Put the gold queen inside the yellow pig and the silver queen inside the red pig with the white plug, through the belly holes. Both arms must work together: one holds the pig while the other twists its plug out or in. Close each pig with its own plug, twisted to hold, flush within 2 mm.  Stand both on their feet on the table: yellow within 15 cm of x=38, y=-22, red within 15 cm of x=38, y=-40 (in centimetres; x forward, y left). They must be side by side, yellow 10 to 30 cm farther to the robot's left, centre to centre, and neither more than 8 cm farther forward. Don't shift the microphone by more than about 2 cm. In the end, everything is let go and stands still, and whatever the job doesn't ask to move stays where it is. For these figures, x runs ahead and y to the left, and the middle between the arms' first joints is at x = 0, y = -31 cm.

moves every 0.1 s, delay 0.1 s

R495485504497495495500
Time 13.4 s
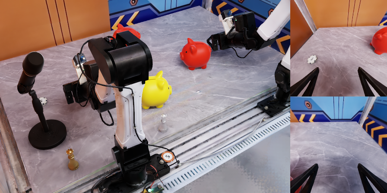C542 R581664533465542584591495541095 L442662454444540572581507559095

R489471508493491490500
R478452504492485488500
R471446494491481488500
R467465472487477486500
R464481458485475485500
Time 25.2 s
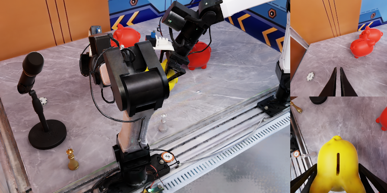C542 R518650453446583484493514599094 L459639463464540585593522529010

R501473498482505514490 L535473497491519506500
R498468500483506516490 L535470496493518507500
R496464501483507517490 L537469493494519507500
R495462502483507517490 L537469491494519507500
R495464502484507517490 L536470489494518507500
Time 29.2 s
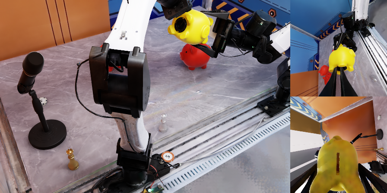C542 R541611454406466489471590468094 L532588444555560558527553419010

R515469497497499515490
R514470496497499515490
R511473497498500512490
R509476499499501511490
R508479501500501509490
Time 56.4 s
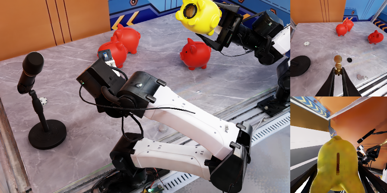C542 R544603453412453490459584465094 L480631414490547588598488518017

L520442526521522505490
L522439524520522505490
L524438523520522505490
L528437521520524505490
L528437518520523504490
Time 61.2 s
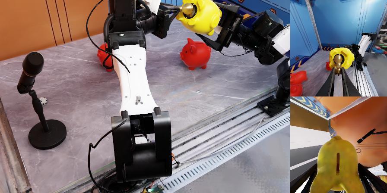C542 R544603453412453490459584465094 L522585437572504569569505427017

L501500500
L501500500
L501500500
hold
L501501500
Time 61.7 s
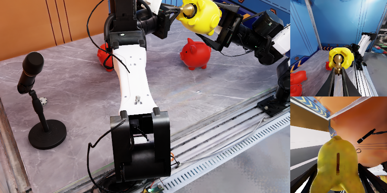C542 R544603453412453490459584465094 L522586437573505569568504427017

hold
L501501501
L501503500
L501505500
L500506500
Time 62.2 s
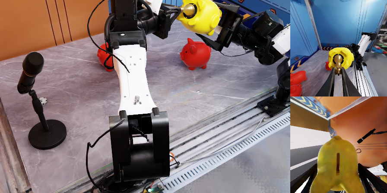C542 R544603453412453490459584465094 L522586437573505569569504427017

L500508501
L501510501
L501511502
L501509503499500500490
L502508504498500501490
L503507504497500502490
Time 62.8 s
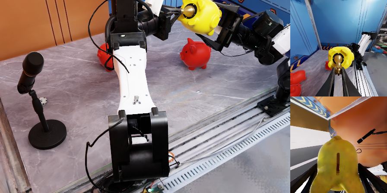C542 R544603453412453490459584465094 L523587437572505569569504427017

L504506504496500503490
L504503505494501504490
L504502506493501504490
L504501506493501505490
L504501505494501505490
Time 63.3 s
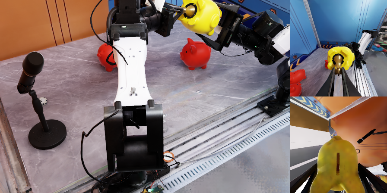C542 R545603453412453490459584465094 L525587440573514566567502426017

L504502506495500504490
L504503506497499504490
L504502506497499503490
L504502507497499502490
L504501507498499502490
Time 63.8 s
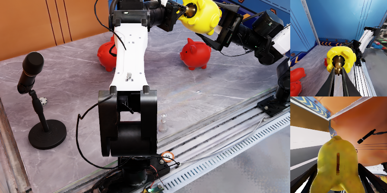C542 R545603453412453491459584465094 L527587443572520566567502426017

L504502506
L504502506
L505503506
L505502506
L505502507
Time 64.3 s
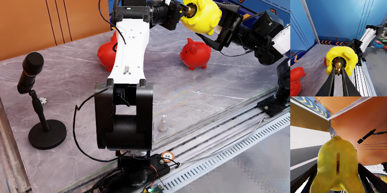C542 R545603453412453490459584465094 L529589445572523565567501426017

L505502508502500498490
L505502508503500498490
L505504508503500497490
L505507508503499496490
L505508508503499496490
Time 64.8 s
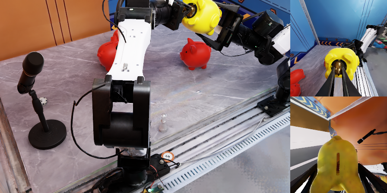C542 R545603453412453490459584465094 L531590447572521566567503426017

L505507507504499495490
L505504506505499494490
L504503505506499494490
L503502503504499495490
L501501502502499497490
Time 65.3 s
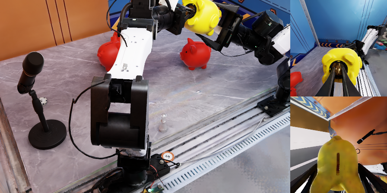C542 R544603453412454491459584465094 L533592449573515567567504426017

hold
L501502501
hold
hold
L500502500
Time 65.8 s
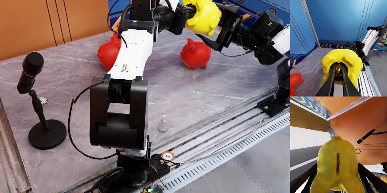C542 R544603453412454491459584465094 L533592449572514568568504427017

L500502500
L500503500
L500502500
L500502500
L500503500
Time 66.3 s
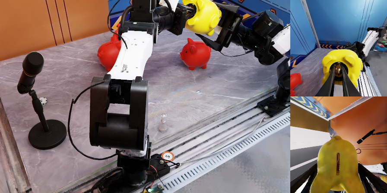C542 R544603453412454491459584465094 L533592449573512568568504427017

L500503500
L500503500
L500502500
L500502500
L500502499
L500502500
L500502500
L500502500
L500502500
L500502499
L500502499
L500502500
L500502500
L500502500499500500514
L500502499499500500506
L499502499
R500498500 L500504500
R500498500 L495503496
